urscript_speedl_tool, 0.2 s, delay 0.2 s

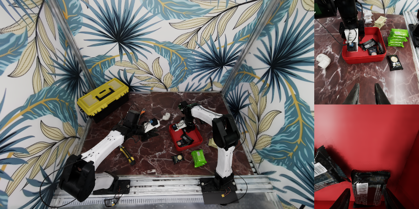R 235 866 470, 9 100 1, -30 2 95, 50. L 8 720 360, 83 53 15, 19 -1 -98, 22. Camera 895, 2 78 62, 100 -2 0

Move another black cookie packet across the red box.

speedl(in_tool([-0.007, -0.001, -0.072, 0.00, 0.00, 0.00]), a=5) # right
rq_move(106) # right
speedl(in_tool([0.000, 0.000, 0.000, 0.00, 0.00, 0.00]), a=5) # left
rq_move(189) # left
